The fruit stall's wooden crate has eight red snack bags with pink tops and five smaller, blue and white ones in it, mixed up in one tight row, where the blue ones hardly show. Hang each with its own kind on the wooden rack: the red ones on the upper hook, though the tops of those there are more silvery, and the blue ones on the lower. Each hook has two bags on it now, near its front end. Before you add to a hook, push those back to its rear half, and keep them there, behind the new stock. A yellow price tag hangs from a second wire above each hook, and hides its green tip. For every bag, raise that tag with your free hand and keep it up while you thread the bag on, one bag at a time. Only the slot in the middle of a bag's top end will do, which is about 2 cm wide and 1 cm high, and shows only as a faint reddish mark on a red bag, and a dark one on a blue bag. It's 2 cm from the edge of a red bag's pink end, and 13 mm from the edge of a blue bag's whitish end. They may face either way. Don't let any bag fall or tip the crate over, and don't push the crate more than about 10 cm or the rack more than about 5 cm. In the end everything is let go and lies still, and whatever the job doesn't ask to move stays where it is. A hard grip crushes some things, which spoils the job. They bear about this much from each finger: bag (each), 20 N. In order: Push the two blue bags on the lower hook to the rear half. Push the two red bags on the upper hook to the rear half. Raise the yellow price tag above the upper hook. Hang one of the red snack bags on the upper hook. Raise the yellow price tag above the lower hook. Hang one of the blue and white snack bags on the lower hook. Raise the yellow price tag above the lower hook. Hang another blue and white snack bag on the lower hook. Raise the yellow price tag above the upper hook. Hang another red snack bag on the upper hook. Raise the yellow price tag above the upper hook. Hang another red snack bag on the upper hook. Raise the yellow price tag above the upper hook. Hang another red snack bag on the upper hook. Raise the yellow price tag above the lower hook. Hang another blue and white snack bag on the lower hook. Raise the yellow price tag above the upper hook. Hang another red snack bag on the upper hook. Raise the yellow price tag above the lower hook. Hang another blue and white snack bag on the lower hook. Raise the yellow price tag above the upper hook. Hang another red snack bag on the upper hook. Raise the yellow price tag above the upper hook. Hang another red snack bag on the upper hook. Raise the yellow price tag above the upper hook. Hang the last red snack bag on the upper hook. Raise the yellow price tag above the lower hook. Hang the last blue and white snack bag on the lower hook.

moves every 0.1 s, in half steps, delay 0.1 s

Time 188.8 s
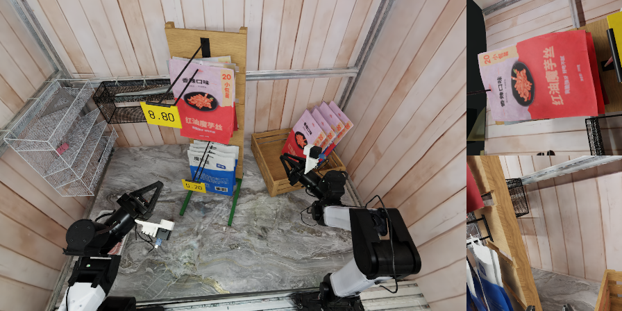C547 R541647388438485577573522564019 L449621343564477573491592537002

R579506512489536507500 L498402503509482470500
R577510511489536507500 L498400503511484469500
R558512509490528505500 L495420504509486477500
R562512509489528507500 L493420508509484477500
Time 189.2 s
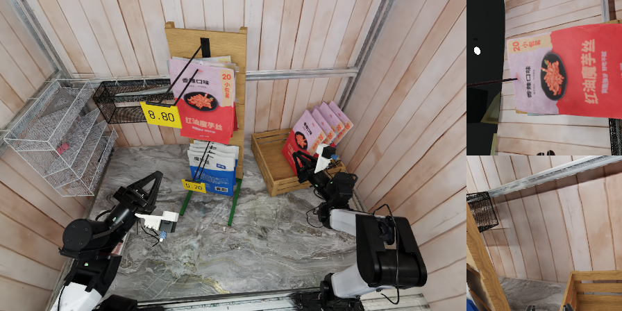C547 R553645390452484586582526551019 L451607342558466574501591541002

R571512510489532507500 L498414508512482477500
R576510509490534508500 L503410507513484478500
R582516514492536509500 L499404509518478478500
R585522518493536508500 L496402511520474479500
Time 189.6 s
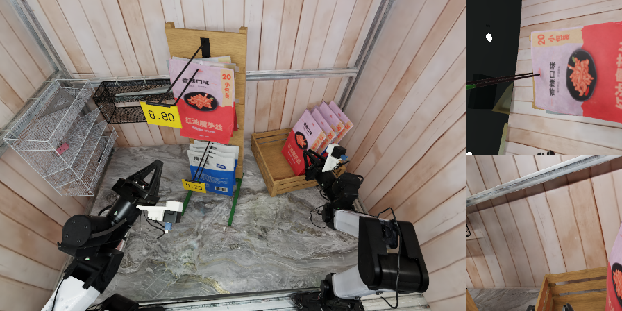C547 R563645392466485593588529537019 L454597342552458574509589544002

R572524515493530508500 L495416509519476484500
R561530523497524505500 L490420508520474486500
R547528526501518503500 L489428507519474488500
R541524529503514502500 L492430505518478490500
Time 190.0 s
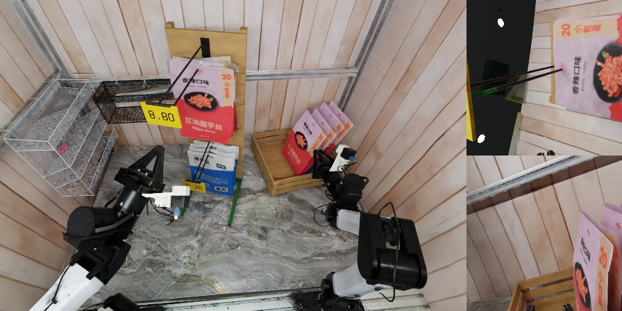C547 R573648394479486597591533524019 L457588345544451575511586550002

R536508526506512501500 L490434501516480489500
R528490519509510501500 L486444496515482490500
R521484520510508499500 L486458496511486493500
R515488521507506500500 L488472497509490496500
